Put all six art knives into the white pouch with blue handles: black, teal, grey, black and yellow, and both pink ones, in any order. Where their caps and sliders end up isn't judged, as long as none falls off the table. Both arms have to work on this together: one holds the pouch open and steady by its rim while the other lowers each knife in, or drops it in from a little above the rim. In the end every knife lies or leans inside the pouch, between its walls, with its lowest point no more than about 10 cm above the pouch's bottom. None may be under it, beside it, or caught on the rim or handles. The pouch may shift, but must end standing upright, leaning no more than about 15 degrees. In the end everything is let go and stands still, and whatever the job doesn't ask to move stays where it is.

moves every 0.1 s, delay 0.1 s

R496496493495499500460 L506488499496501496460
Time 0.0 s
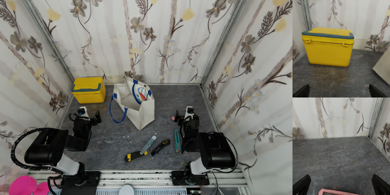C550 R568691377511520597599504488099 L407689379494519598600494507099

R492492485489497500460 L511475497492502491460
R488487478484496500469 L517460497489503487464
R484490476479495501490 L520459497485503484484
R486507479477496500495 L518487494480503486492
R486518475471496501500 L518503490473502485500
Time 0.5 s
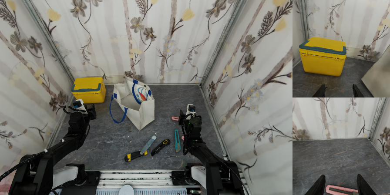C550 R565680372507525597600504491051 L412669379499520598599484505045

R484520471468496501500 L520503488470502484500
R487511476475496501500 L516496489477501487500
R486503476476497502500 L517483489479500487500
R486506473473497502500 L519483487476499486500
R481502471471497502500 L525476489473499485500
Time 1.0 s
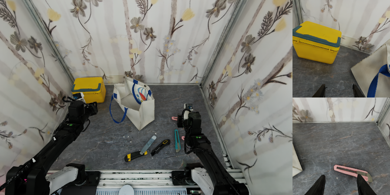C550 R561681365502548587600502496051 L417665379505542591595471508045

R481498471471498502500 L526473489472498485500
R483502470469500502500 L527481486469497486500
R486506470468501501500 L528487483467497488500
R493507475476502500500 L519498483473497492500
R494505475477503499500 L520498483474497493500
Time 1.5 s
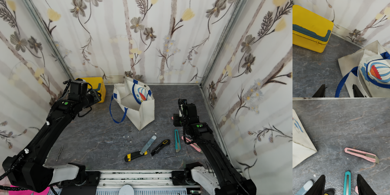C550 R551677358496575565600505501051 L429649381515564575589458519045

R493502475477503498500 L524496483472497494500
R493498481481503498500 L523491489478498495500
R493497481482503497500 L528496491477498497500
R494498478481504496500 L527505488475498498500
R493497480482503496500 L529504493477498499500
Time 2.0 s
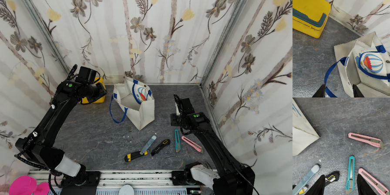C550 R548677352497588548600504499051 L437644381519578559586458529045

R494496481484503496500 L522515493479497500500
R497497481486503495500 L513521490481496501500
R497496482488502495500 L508521490484496501500
R498496485491502496500 L507517493488497501500
R499496487492502496500 L506513495491498501500
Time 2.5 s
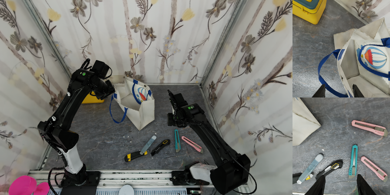C550 R543675348500595531600501499051 L447648384519589541585464539045

R500497489494502496500 L506510496492498500500
R500497491494501497500 L505509498493498500500
R500497491495501497500 L505509498494498500500
R500496492495501497500 L505510498494498501500
R499496492495501497500 L506509497494499501500
